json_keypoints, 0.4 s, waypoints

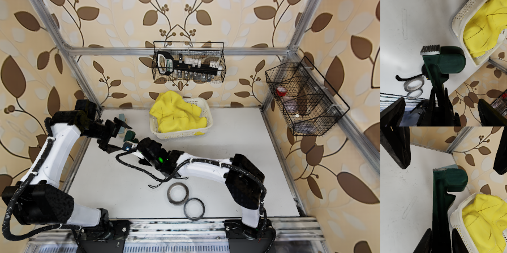R 292 151 207, 67 57 -48, 73 -39 57, 24. L 308 225 255, 30 -52 -80, 73 -41 54, 91. Camera -125 -55 859, 63 0 -77, -1 -100 0
{"right": {"points": [211.6, 82.8, 264.3, 276.5, 159.2, 194.8, 308.4, 142.2, 219.7]}, "left": {"points": [272.2, 287.8, 351.3, 348.7, 202.5, 285.4, 267.6, 248.4, 225.2]}}

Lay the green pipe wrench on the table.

{"right": {"points": [211.6, 82.8, 264.3, 285.2, 154.6, 201.6, 299.7, 146.9, 212.9]}, "left": {"points": [284.4, 260.7, 315.5, 360.8, 180.8, 249.2, 292.1, 216.0, 194.8]}}
